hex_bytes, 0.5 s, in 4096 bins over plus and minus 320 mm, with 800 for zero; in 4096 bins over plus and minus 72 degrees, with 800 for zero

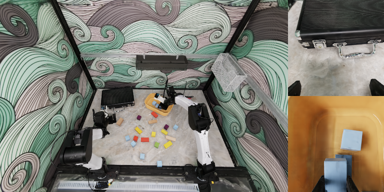R 137 841 611, -50 83 26, 49 2 87, 27. L -282 809 497, -3 53 85, 100 -5 6, 93. Camera 886, 0 76 66, 100 0 0

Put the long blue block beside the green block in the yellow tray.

7FF7FF8048048027F9FFF800800800800800800000
